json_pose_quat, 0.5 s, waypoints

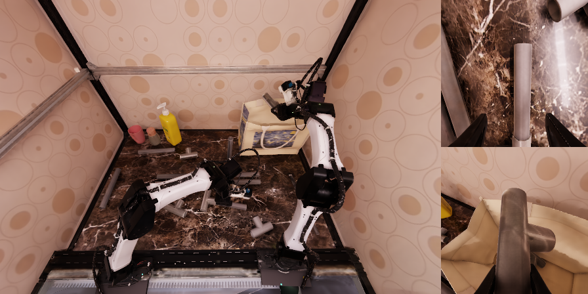R 537 -344 336, 77 36 -52, 41 -91 -2, 32. L 237 -112 79, 0 -30 -95, -97 23 -7, 63. Camera -55 -51 795, 64 -4 -77, -6 -100 1
{"right": {"position": [0.537, -0.344, 0.336], "rotation": [0.113, -0.853, -0.178, -0.477], "gripper": 0.032}, "left": {"position": [0.237, -0.112, 0.079], "rotation": [0.092, 0.609, -0.779, 0.120], "gripper": 0.063}}

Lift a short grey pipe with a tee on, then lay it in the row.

{"right": {"position": [0.546, -0.349, 0.315], "rotation": [0.109, -0.863, -0.166, -0.464], "gripper": 0.000}, "left": {"gripper": 0.064}}
